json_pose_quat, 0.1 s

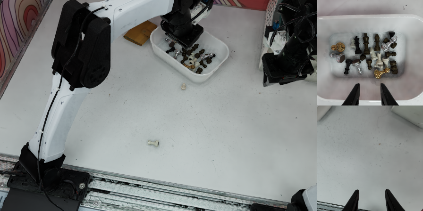R 317 -222 143, 8 1 -100, 30 -95 1, 39. L 443 18 105, 27 -17 -95, -55 -84 -1, 33. Camera -121 3 717, 48 8 -87, 17 -98 1
{"right": {"position": [0.317, -0.222, 0.143], "rotation": [0.001, 0.987, 0.153, 0.040], "gripper": 0.039}, "left": {"position": [0.443, 0.018, 0.105], "rotation": [0.041, 0.945, -0.284, 0.157], "gripper": 0.033}}

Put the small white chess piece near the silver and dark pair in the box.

{"right": {"position": [0.304, -0.232, 0.139], "rotation": [-0.005, 0.993, 0.118, 0.024], "gripper": 0.040}, "left": {"position": [0.417, 0.014, 0.124], "rotation": [0.054, 0.936, -0.303, 0.172], "gripper": 0.034}}
